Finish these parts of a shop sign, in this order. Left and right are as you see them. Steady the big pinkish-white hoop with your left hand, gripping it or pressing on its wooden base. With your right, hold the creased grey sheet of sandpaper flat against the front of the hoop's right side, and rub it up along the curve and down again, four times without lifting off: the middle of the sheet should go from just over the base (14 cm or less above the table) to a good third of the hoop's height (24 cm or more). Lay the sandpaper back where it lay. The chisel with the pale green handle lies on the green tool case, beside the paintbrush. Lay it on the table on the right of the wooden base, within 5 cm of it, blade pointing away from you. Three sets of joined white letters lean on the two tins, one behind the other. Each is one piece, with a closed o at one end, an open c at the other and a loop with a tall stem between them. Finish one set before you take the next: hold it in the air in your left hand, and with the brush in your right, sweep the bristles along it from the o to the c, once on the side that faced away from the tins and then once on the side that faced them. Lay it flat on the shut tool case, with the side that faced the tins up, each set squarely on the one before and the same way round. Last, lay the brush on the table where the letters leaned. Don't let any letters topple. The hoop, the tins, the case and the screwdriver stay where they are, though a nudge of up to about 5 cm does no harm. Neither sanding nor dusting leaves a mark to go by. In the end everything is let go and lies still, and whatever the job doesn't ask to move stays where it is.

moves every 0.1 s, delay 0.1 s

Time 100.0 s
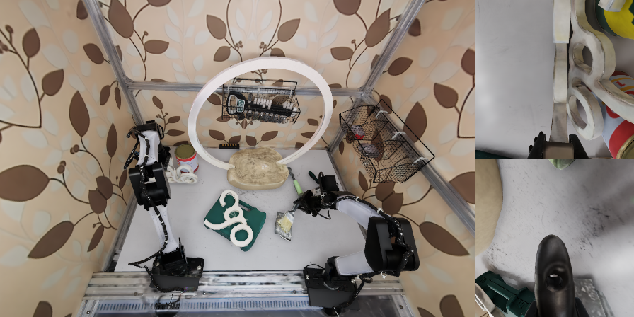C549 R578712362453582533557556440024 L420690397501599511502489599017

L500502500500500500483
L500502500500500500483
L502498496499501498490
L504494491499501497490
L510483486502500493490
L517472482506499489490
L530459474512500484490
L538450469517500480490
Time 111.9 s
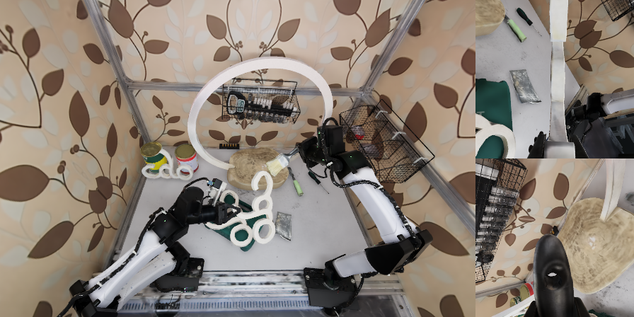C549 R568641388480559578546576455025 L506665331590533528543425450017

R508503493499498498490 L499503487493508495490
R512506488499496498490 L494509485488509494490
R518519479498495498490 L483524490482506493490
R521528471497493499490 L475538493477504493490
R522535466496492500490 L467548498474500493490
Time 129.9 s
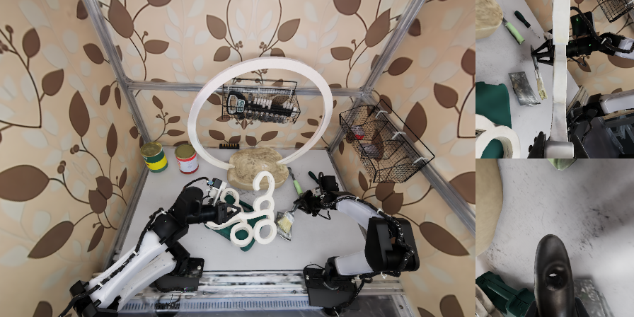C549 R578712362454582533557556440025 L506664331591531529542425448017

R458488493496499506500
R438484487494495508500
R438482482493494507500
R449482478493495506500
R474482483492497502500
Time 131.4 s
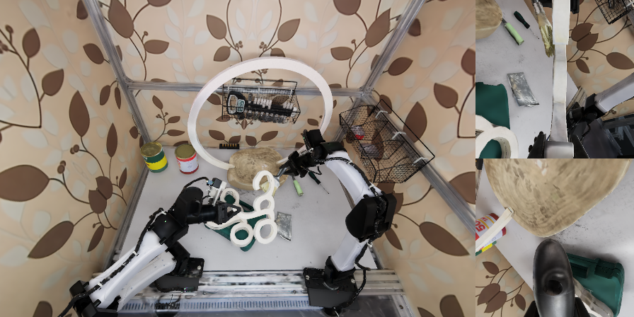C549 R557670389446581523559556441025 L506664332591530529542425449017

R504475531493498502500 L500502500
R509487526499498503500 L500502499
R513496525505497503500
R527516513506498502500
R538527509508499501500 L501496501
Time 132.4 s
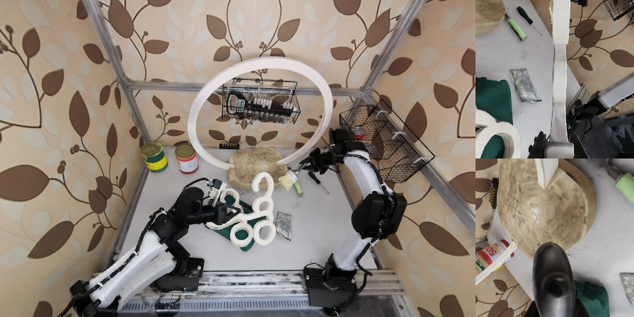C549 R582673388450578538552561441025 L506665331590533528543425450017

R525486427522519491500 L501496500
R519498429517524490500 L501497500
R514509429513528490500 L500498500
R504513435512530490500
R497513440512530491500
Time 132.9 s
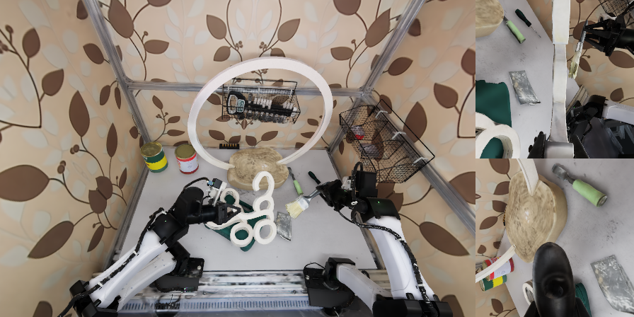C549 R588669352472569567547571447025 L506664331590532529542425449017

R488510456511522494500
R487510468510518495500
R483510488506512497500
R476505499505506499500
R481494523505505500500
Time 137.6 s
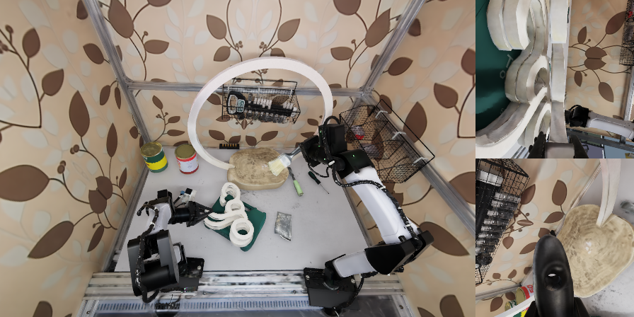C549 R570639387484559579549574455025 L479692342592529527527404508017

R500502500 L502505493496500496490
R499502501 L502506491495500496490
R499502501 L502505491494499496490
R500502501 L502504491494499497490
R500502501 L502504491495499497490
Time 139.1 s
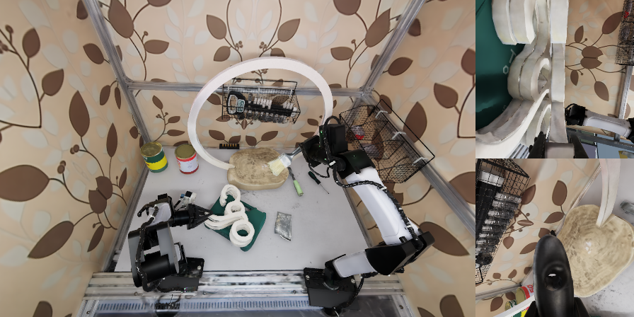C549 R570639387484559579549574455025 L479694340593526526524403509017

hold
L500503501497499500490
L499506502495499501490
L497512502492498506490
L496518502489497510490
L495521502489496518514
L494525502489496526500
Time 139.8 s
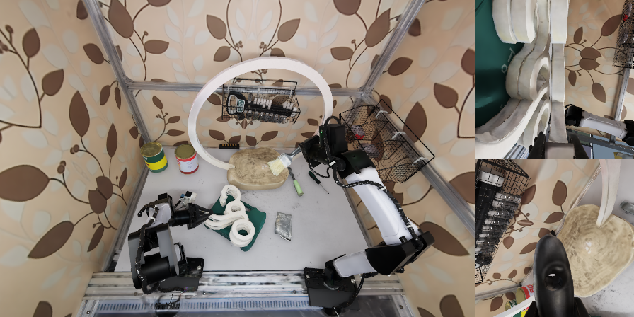C549 R570639387484559579549574455025 L480693341593527526524404513017

R497499501500499501490 L493526500488497532519
R495497502501497502490 L494516503493498530508
R487494503504494506490 L494508503498501528518
R479490503506490509490 L493501502501504526515
R469493501508484513490 L487497498501504521511
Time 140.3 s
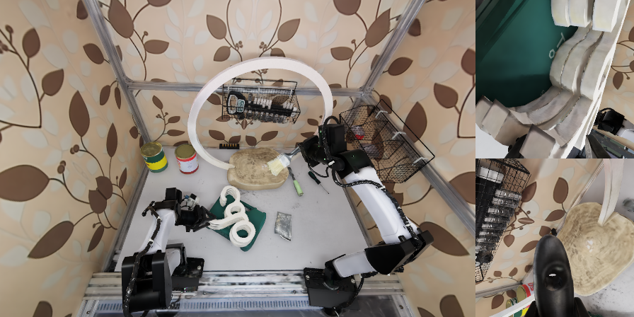C549 R567640388479558578549576456025 L480700336576563516559422521050

R463493497509480517490 L480498493498503518500
R459495492510477520490 L475486501499496511500
R456491489512475522490 L472475511502490505500
R455487488513474523490 L484456528511487498508
R454485488514473523490 L498443538519487492508
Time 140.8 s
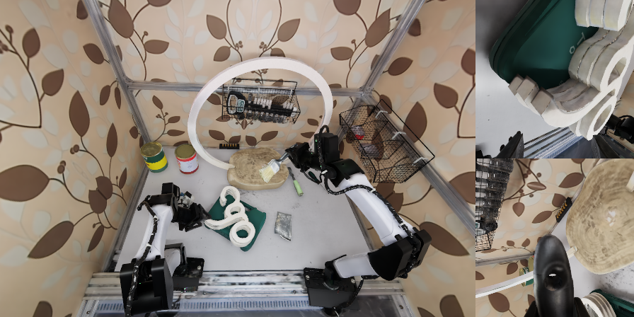C549 R554649386451550571542585469025 L471695336566573519567432531057

R455485487514473523490 L523438538524494482512
R456485485514472523490 L541435535527498474509
R457485482514471523490 L551441530523505467511
R457485481514471522490 L553447526519509464507
R458490481513470521490 L549454522515512464509
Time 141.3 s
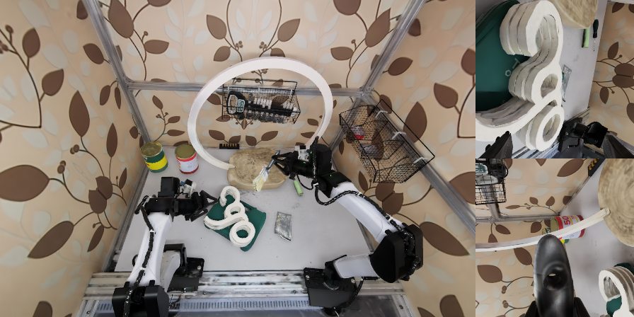C549 R540654382422529556526596486025 L484679344580549533547413514075

R459496480512470520490 L548456518513515466506
R459501477510469518490 L543454514514516469507
R459503474510469517490 L540452511514517471500
R462507475508472514490 L536452507514516474500
R466512477506474512490 L534454502513516476500
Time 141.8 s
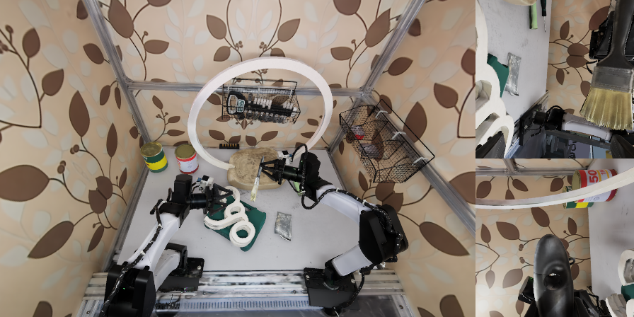C549 R527663378405510530509599494025 L500674348596520518518402510084

R474509481504480509490 L531461499510515480500
R480505485503485506490 L527466497509514483500
R488496487504490504490 L520472498509511487500
R492492489504493503490 L514478498509508490500
R494492491503495502490 L507479497510505492500
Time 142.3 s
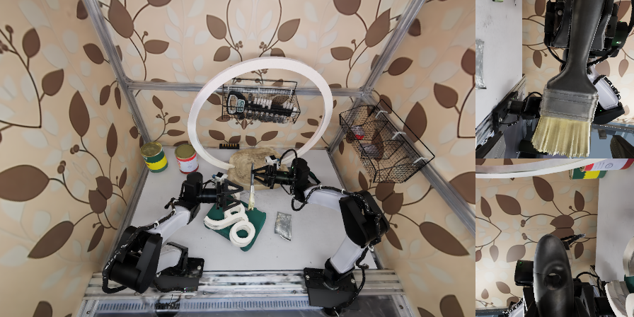C549 R520668375401504515503600497025 L510671349600506504506401513084

R494495492502496502490 L503480496510503493500
R495496493501496501490 L501482496510503494500
R495497493501496501490 L501485496509503495500
R496499494500497500490 L501486497509502496500
R497499497 L501487497509502496500
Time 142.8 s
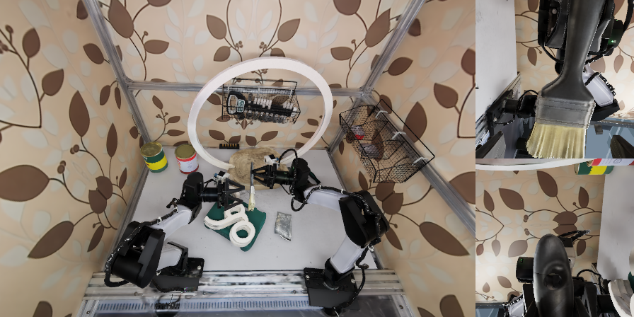C549 R520667374401502513502600498025 L511669349600504503503401511084

R498500499 L501488498508502496500
L501489498508501497500
L501492499506501498500
L501495500504500499500
L500496500503500499500
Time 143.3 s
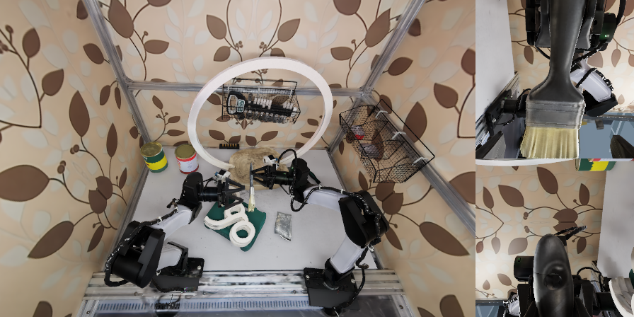C549 R519667373401502512502600498025 L511667348600501501501400506084

L500497501
L500498501
hold
hold
hold
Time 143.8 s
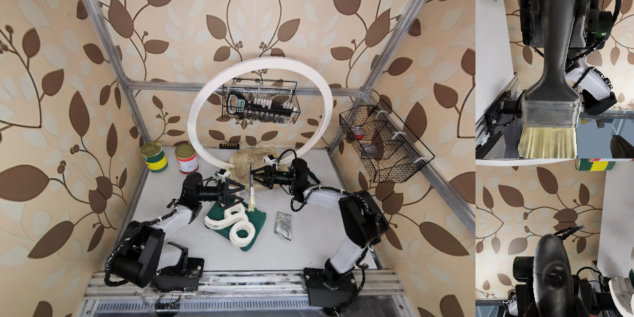C549 R519667373401502512502600498025 L511666348600500501500400504084

L503499503503499499500
L505499505505497498500
L513503505504498499500
L518507505502498500500
L521508503500499500500
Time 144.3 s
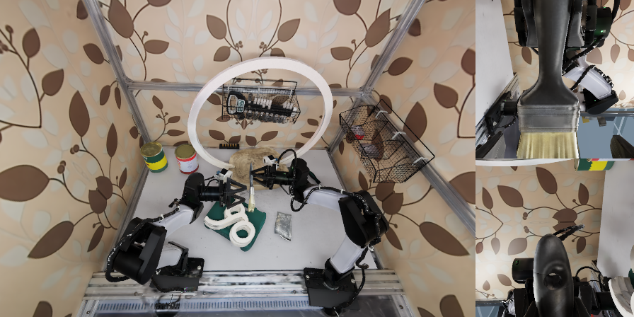C549 R519667373401502512502600498025 L515667348600500499500400502084

L522504503500499500500
L517498503
L512494504502498499500
L506494506502497499500
L503495507502498499500
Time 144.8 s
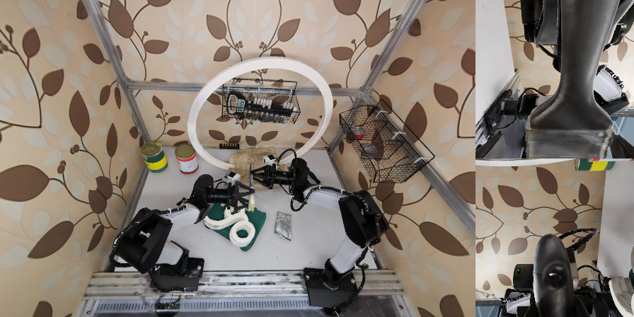C549 R519667373401502512502600498025 L521669347600501498501400503084

L502497506501498499494
L502497505501498499494
L502497505501498499488
L501497505501498499488
L501497504501499500488
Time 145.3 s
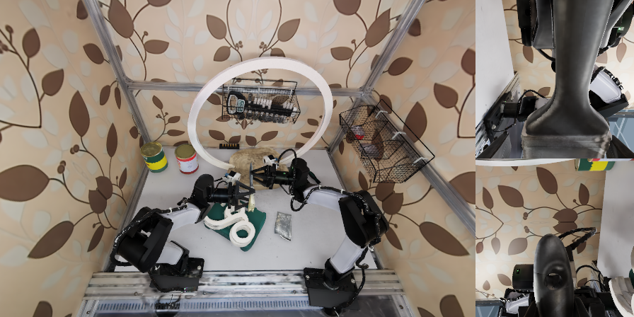C549 R519667373401502512502600498025 L521669347600500499500400502069

L501498503501499500488
L501499501500499500488
L500502500499500501488
L500502500499500500488
L500502499499500500494
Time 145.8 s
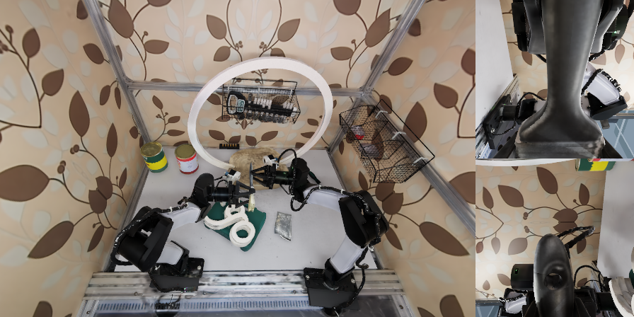C549 R519667373401502512502600498025 L521668348600500499500400501056

L500502499499500500494
L500502499499500500494
L500502500499500500504
hold
hold
hold
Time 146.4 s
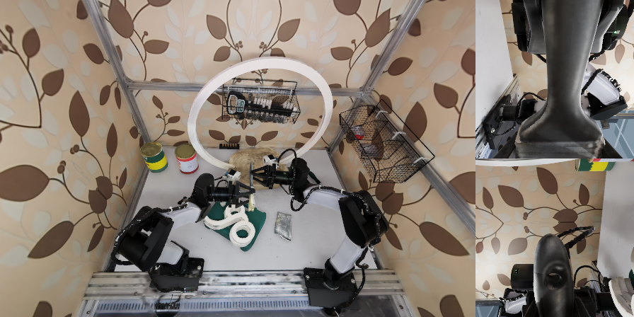C549 R519667373401502512502600498025 L521668348600500499500400501056

hold
R500500498500499500536 L500501499
R500499496500498501536 L499501498
R507502494500497500523 L498502495499503501500
R514505492500496499500 L496502493499504502500
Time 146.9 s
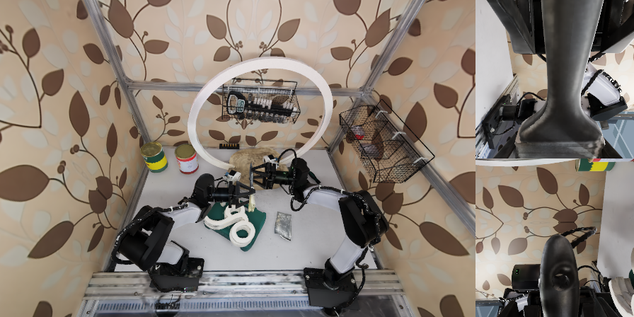C549 R519666373401502511502600499059 L521669348600500499500400503056

R532513493500501495500 L484508498496502504500
R548520495500505492500 L473514501493499505500
R558519496503512488500 L456520514491489507500
R557514495507516485500 L446524524488482510500
R549514491510517481500 L442528531486475513500
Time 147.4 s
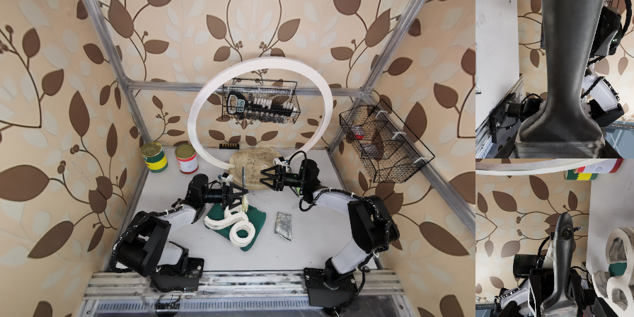C549 R535670374403510521511599502059 L510674353599507511505401515056

R543517491511519479500 L443533533483473515500
R541523492511521477500 L444538533480471517500
R542527493510523476500 L443539534479470518500
R544527495510524475500 L442535535479471520500
R546525496511524475500 L441532534479472522500
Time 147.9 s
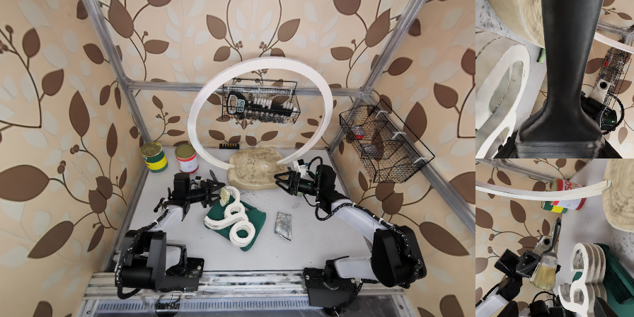C549 R549672370415525546536592515059 L487688367584532544511410542056

R546524496510524476500 L440533531476474523500
R545524494510524476500 L438536526474474524500
R539522492508521479500 L437536522472476525500
R535520491507518482500 L436536520471477526500
R527517493505514487500 L436534519470478527500
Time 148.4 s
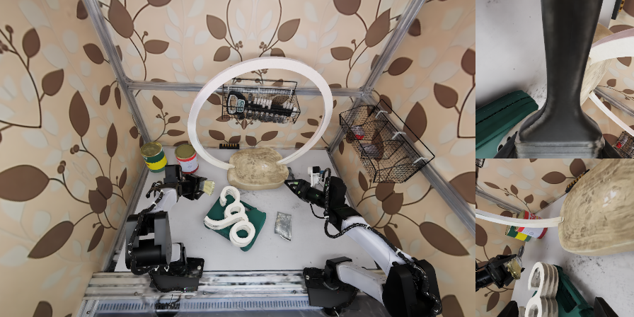C549 R563675367438533571561577517059 L464700381553567552514433573056

R521516494502510491500 L435534517469479527500
R514514496500506494500 L435533516470480527500
R510511497499504496500 L435532516471480526500
R507510497498503497500 L441530519475481523500
R506509497498502498500 L447529522478483520500
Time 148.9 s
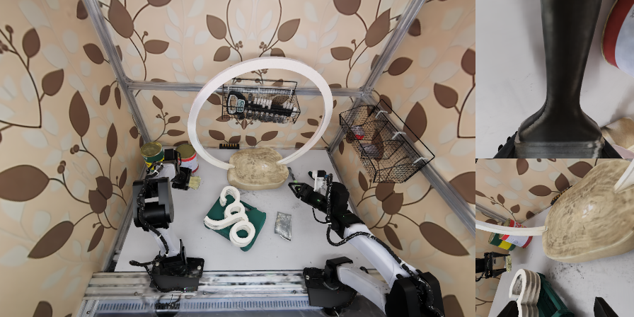C549 R566677367445535576567572516059 L442714394517593533510465593056

R506509497498502499500 L459527519484487514500
R505508497 L469526514488490510500
R504507497 L480521502490494506500
R503504498 L487516497492496503500
R502502499 L491509493494497502500
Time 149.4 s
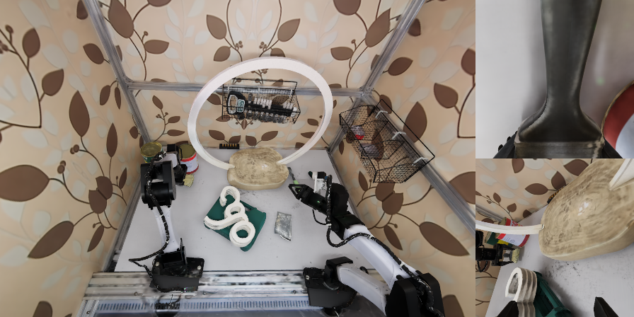C549 R567679366445536575568572515059 L432725402502597522505478597056

R502501500 L493505492495497501500
L494501493496498501500
L494501493496498500500
L495501492496498500500
L495501492496498500500
L495501492496498500500
L495501492496498500500
L495501492496499500500
L496501494497499500500
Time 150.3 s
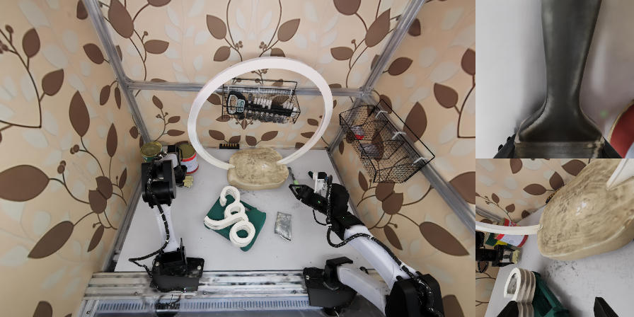C549 R568679366446537576568572514059 L432726402501598521504479598056

L498500496
hold
hold
hold
hold
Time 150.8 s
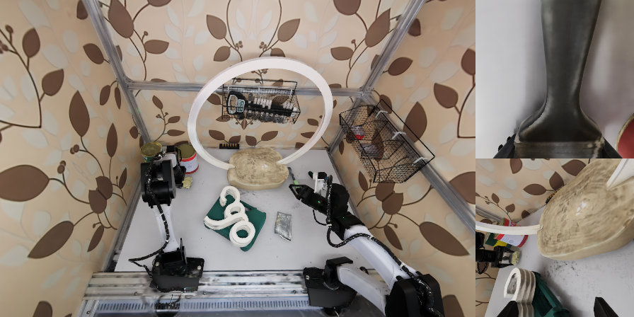C549 R568679366446537576568572514059 L431726400501598519503481598056

hold
hold
L500500499499500500520
L500501497498500500520
L501497492496500500513
L502494485494501499500
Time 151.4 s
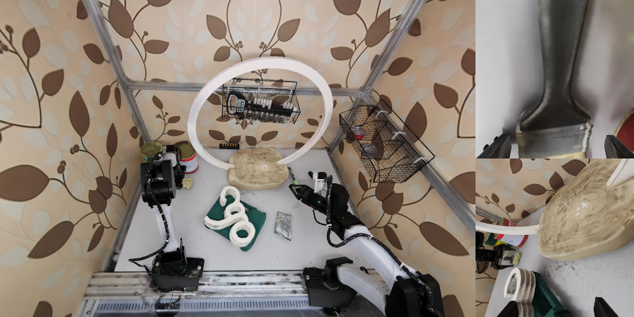C549 R568679366446537576568572514059 L431726400501598518503482598074

L502480482495501499500
L502467482496501499500
L500450476499502499500
L498438471502502500500
L496437461504502500500
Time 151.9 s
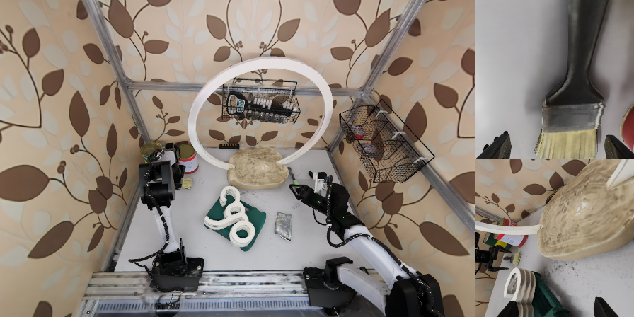C549 R568679366446537576568572514059 L430716395501599514502486599074

L496444453503501500500
L498463456501501499500
L500479463
L502493477498502498500
L504500485498502498500
